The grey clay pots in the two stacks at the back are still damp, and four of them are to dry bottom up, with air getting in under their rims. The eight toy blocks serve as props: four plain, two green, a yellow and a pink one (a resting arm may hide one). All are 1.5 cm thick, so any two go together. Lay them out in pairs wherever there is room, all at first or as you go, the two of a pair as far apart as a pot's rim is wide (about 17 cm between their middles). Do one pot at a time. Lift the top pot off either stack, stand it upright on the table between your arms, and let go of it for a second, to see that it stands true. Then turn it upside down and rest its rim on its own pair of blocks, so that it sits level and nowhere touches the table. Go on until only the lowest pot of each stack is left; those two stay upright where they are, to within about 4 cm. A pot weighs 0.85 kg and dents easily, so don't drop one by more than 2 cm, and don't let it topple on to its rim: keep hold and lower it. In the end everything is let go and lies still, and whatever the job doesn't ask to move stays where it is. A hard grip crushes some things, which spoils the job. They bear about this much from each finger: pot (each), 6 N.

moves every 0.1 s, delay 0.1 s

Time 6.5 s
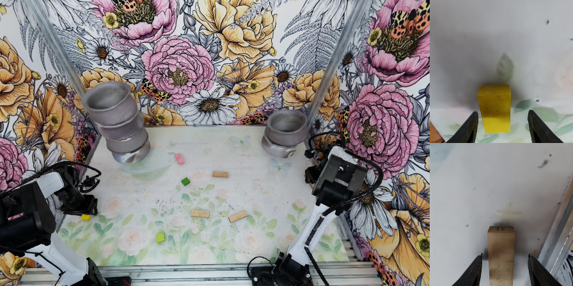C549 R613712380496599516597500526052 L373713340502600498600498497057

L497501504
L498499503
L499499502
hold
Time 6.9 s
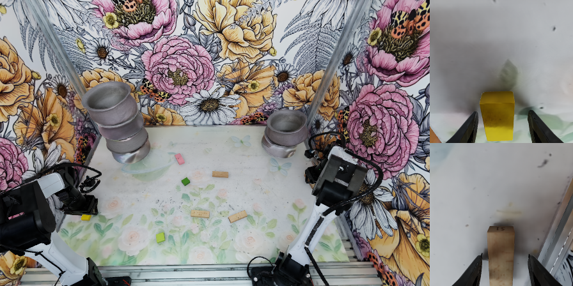C549 R613712380496599516597500526052 L372714341501600500600499497057

hold
hold
R500500500500500500460 L500499500500499500460
R500500500500500500460 L500499500500499500460
R500500500500500500480 L500499500500500500474
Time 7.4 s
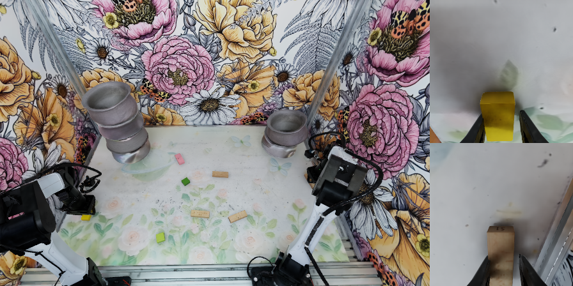C549 R613712380496599515597500526028 L372714341501600500600499498034

R500501500500500500490 L500499500500500500485
R500500500500500500490 L500499500500500500485
R500500500500500500490 L500500500500500500485
R499488499 L502487500
R497475498 L504474500
R487469492500503500490 L518468501500497500490
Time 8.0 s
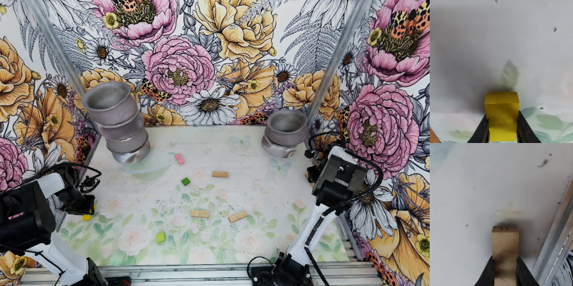C549 R613712380495599515597501526023 L372714341501600499600499498029

R476463486500506499490 L532465503502494501490
R459465477501511499490 L555473502502490501490
R447470470502514499490 L570482500501487500490
R441478467502518498490 L578492495499483499490
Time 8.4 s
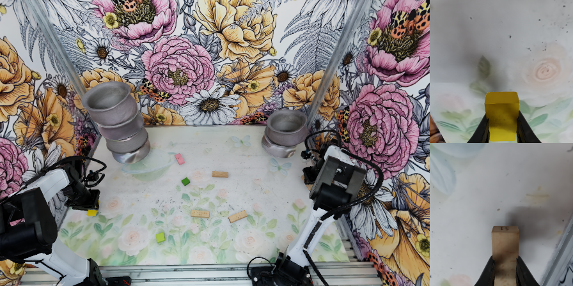C549 R603707373495599511598503521023 L383705343500600502600500502029

R442483469503520498490 L578496493498479499490
R444486473505522497490 L576496494499477500490
R445487474507523497490 L575494495500476500490
R445487475507524497490 L575494496500475500490
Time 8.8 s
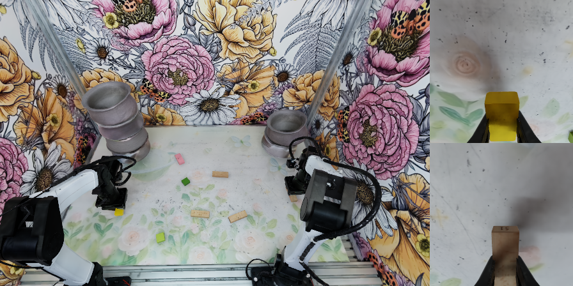C549 R581705358496600507600503507023 L410705342501600500599499513029

R444488475508524498490 L575493497500474500490
R446490478508525498490 L573494501501475500490
R448493477508525499490 L570498502500475501490
R462500485508522500490 L554505500499478501490
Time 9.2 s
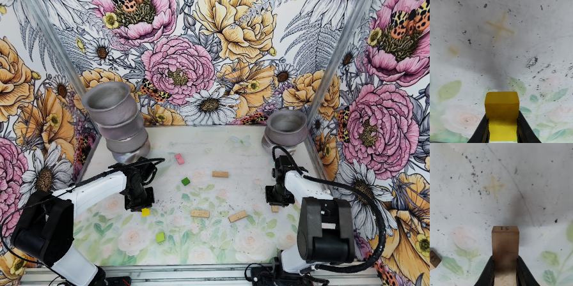C549 R560704347501600509600500492024 L436703341501600500595499530029

R474507491507520500490 L540511500499482501490
R489513501507516500490 L521518500500487501490
R497516508507512500490 L510522503501491501490
R500516513507507500490 L504522504502495501490
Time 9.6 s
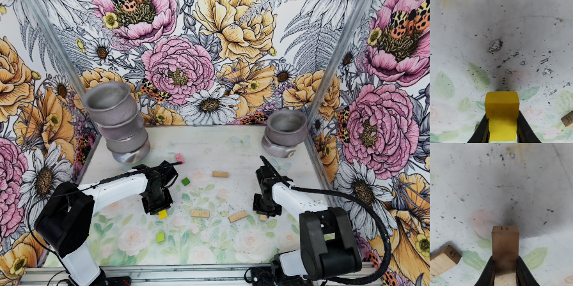C549 R551708340503599510598499478023 L449707340501600498590500544029

R500516514506504500490 L501523501
R500509514506503500490 L500517500
R500504513506502500490 L500510501
R500503509504501500490 L501505501
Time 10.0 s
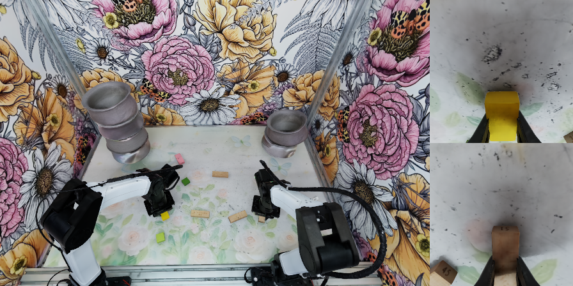C549 R551712341503599512597500474024 L449713341502600499588499547029

R500503507503501500490 L500503499
R500503505 L499503498
R501503505 L498503497
R501503505 L498503497
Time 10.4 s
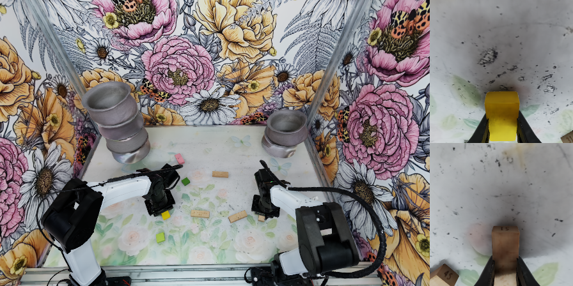C549 R551712342503599513597500474024 L450713341502600500588498547029

R501503505 L498503498
R500503504 L498502499
R500503504
R501503504
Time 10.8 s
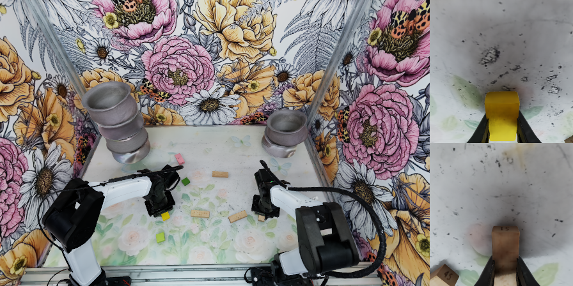C549 R551712342503599514597500474024 L449714341501600500588499547029

R501502504
R500503504502501500528 L500500500500500500529
R500503504502501500528 L500500500500500500529
R500501504502501500519 L500500499500500500520
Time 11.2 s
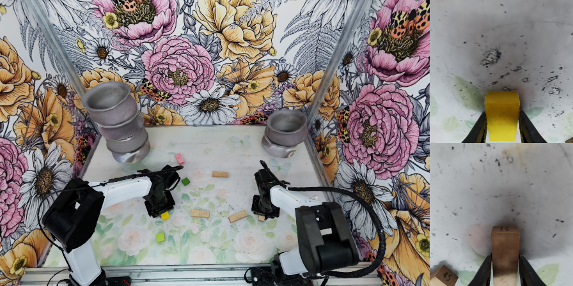C549 R551713342504599513597500474041 L449714341500600500588500547046

R500498506503501500500
R500498506
R500498504
R500487503 L501486503
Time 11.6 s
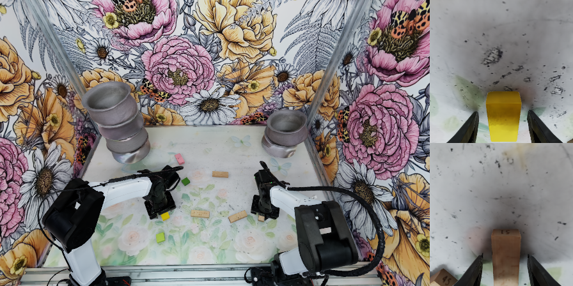C549 R551713343503599515596501473051 L449714341500600500588500547056

R500475501 L501472506502500500500
R494468500500506502500 L504466523506501502500
R488465501500511503500 L506464539511502503500
R479473495498521505500 L508471560517502506500
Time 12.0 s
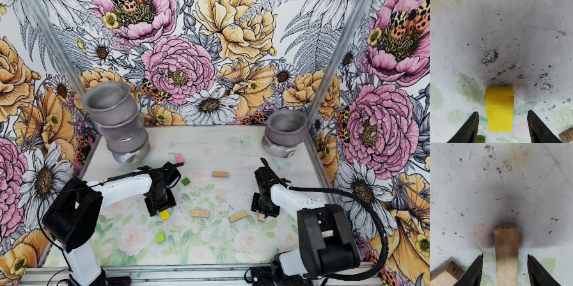C549 R550708343503599515596501471051 L450709344499600502588500547056

R473483489494528507500 L507484572519503509500
R470489487493535508500 L506495580519502512500
R468491488492540509500 L505496584521502513500
R465493488491543508500 L505491591524501513500
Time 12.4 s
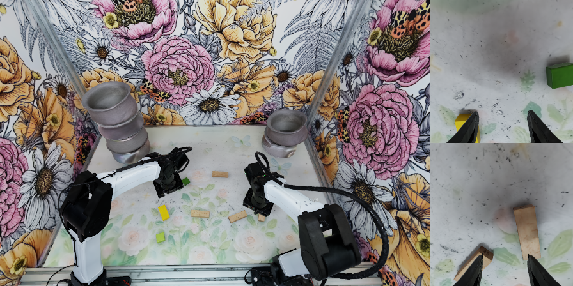C549 R542704342501599512586505449051 L455705364492598519590499544056

R464493488491545507500 L504487594526500513500
R467496488491543506500 L503486594526499513500
R471498488492540504500 L501487592525498513500
R480505490493532503500 L499493576521497511500
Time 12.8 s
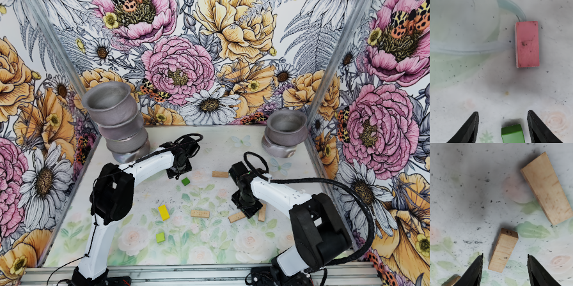C549 R531703340499600506560505421051 L459705391482590540590499544056

R486510492494524502500 L497498562517497510500
R493515496496516501500 L493506538511498507500
R495518498498509501500 L493512525508498505500
R497520497498504501500 L492513515506499503500
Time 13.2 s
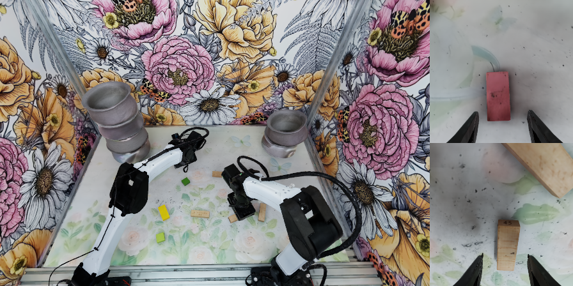C549 R527707338499600502541502409051 L461709407474582551589500545056

R498519497 L494514513506499502500
R498511499 L494510511505499501500
R498505499 L494504512504499501500
R498501499 L495499511504499501500
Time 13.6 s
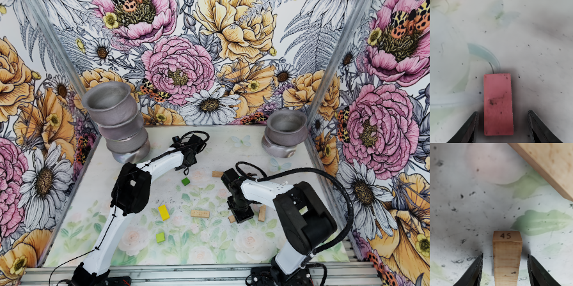C549 R527713338499600501539501408051 L461713407473581552589501545056

R499500497 L494499510503499501500
R500500495 L494499510503499501500
R501500495 L494499510503499501500
R501500495 L495499508
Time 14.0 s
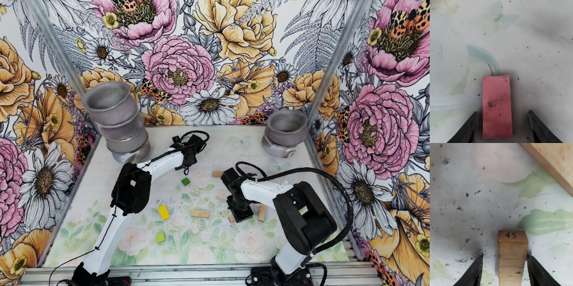C549 R526713339498600502538503408051 L460713408473580553589500545056

R501500495 L496499506
R502500496 L499499504
R502500497 L501499502
R501500498 L502499500
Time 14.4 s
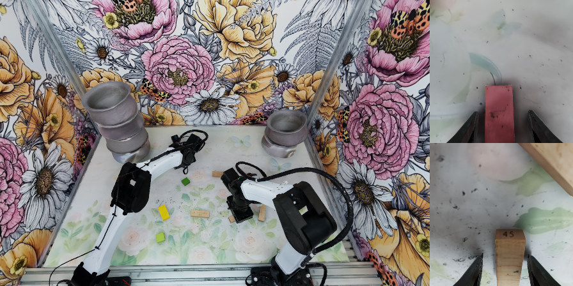C549 R526713338498600501538502408051 L459713410471579554589500546056

L502499499
hold
hold
hold
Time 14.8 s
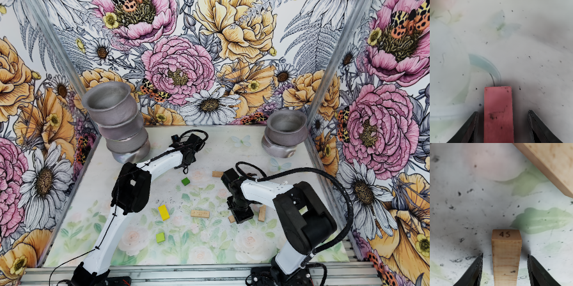C549 R526713338498600500538501408051 L459713410471579554589500546056

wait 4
R500500501501500500462 L501499499500501500460
R500500501501500500462 L501499499500501500460
R500500501501500500480 L501499499500501499475
R500500500500500500490 L501500499500501499485
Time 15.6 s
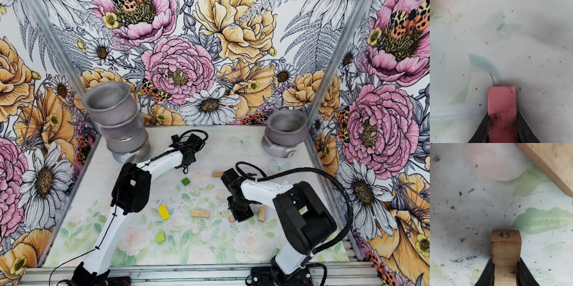C549 R526713338498600500538501408023 L459713410471579554589500546028

R500500500500500500490 L501500499500500499485
R500500500500500500490 L501500499500500499485
R500487499 L500487498
R500474499500498500490 L500475498
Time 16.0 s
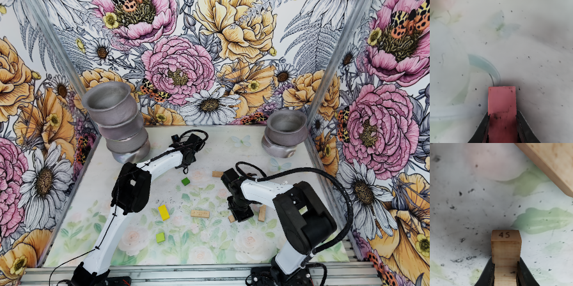C549 R526713338498600500538501408023 L459713411472579555589500546028

R496468495501490500490 L495469493499502500490
R491465493502483501490 L491463488
R487474484502470501490 L481463479501504499490
R486483478500461499490 L473465474502506498490
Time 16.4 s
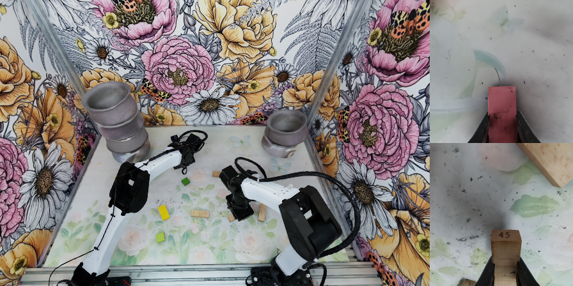C549 R524706336498600500547501412023 L458712407472581552590503544028

R484489476500455499490 L465470469503508498490
R483491476501452500490 L463473472506509496490
R484492476501450501490 L461476470508510496490
R484492476501450501490 L462477469508512496490
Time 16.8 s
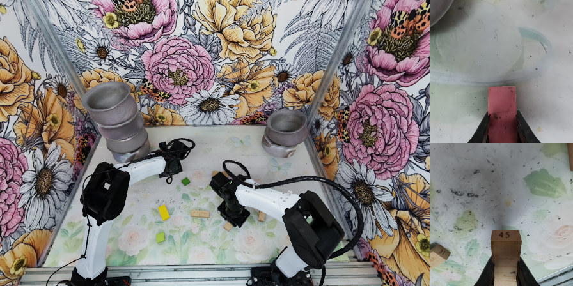C549 R518704328499600498580499440024 L444709391475584549593506537028

R485495476501451500490 L466479472509512496490
R485497477501452500490 L469481476510513497490
R489503482501461501490 L478489487510511497490
R492508487501469501490 L486497495509509498490
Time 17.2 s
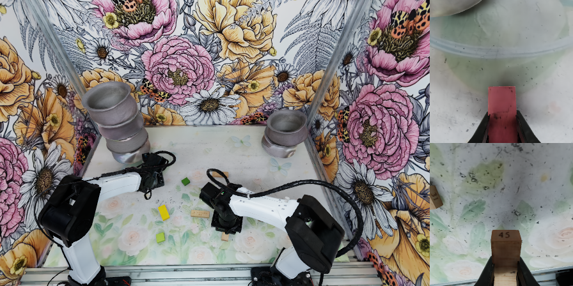C549 R512703320501600497599499485024 L430708375481584551596505527028

R496515495501481502490 L497503507509506497490
R494520500502489503490 L502507511508503498490
R494522504502494503490 L503506515508501497490
R493522505502496503490 L502509514507500498490
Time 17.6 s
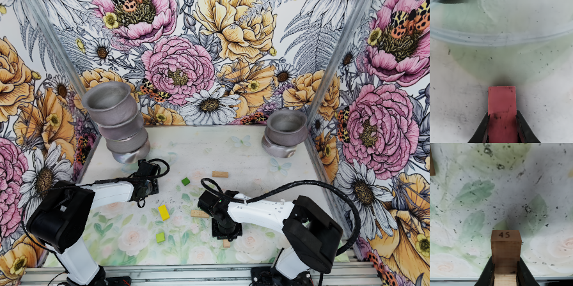C549 R512708316503600496600498504024 L428712372485582555598503522028

R492514505502497504490 L501508511505500499490
R492506506503498504490 L500504509503500499490
R492501505503499504490 L499502506
R494500504502499503490 L498502504
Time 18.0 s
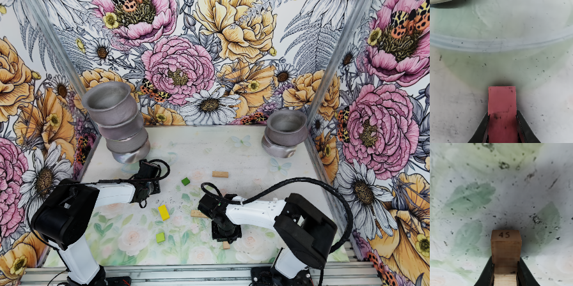C549 R512713317502600497600498506024 L428713374487580558598501521028

R495500503 L498502504
R496500503 L498502504
R497500502 L498502503
R498500501 L499502502
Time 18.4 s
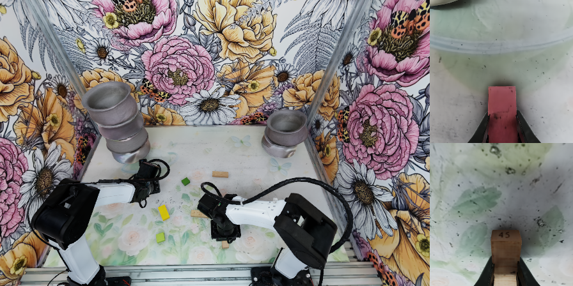C549 R511713317500600498600500506024 L428713375487580559598500521028

hold
hold
R500500500500500500528 L500502500499499500529
R500500500500500500528 L500502499499500501529
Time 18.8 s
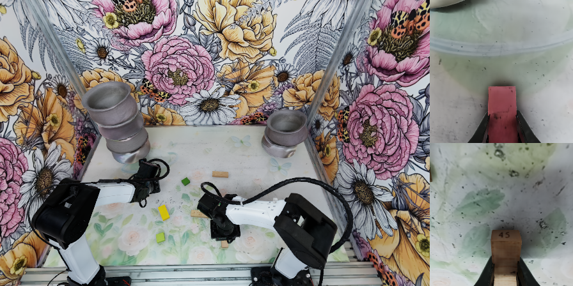C549 R510713318500600498600500506028 L428713376487579560598500521032

R500500500500500500519 L499502498499500501520
L499502497
L499502497
L499502497
R499487501 L499490496
R498474503500499500500 L499478495
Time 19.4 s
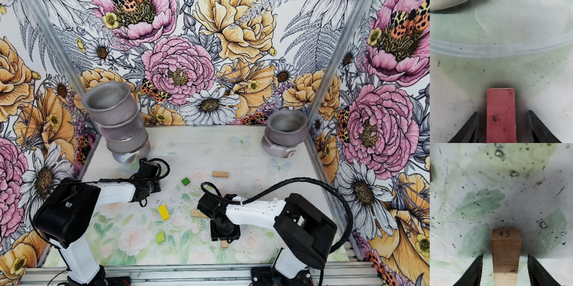C549 R510713318500600498600500506051 L428713376487579560598500521055

R490468515501495501506 L503471486496500498500
R480465528502492503505 L508465479495501496500
R471475543503487503500 L517465467493501491500
R468487554503484501500 L525468457491501488500
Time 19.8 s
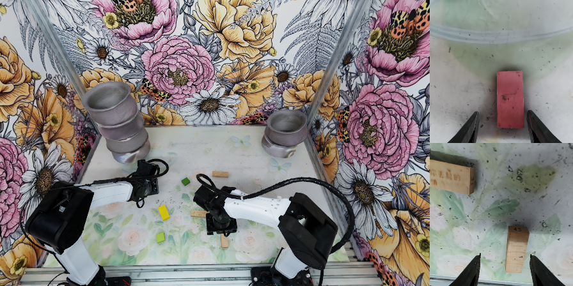C549 R505704323497600501599503512056 L427711370486584552598503521055

R464495560503481500500 L531476445486500487500
R461496563504479501500 L532484435482500487500
R459493565506478501500 L529490429479498489500
R459492565506478501500 L528491427478496490500
